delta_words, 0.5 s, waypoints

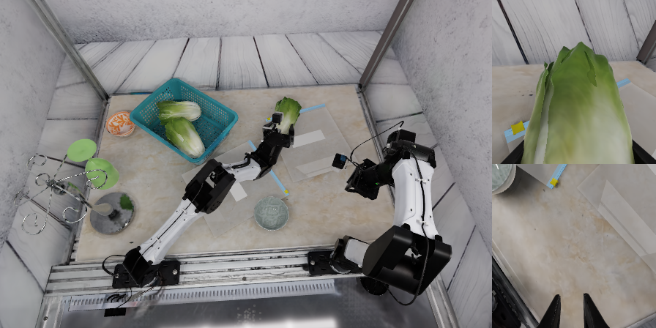R 319 747 316, -30 94 14, 44 0 90, 23. L 147 866 629, 33 16 93, 94 -17 -30, 70. Camera 912, 0 89 46, 100 0 0

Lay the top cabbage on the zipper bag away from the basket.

R right 0 tipaway 0 open 1 L left 1 down 2 near 1 tipnear 1 tipleft 1 open 26
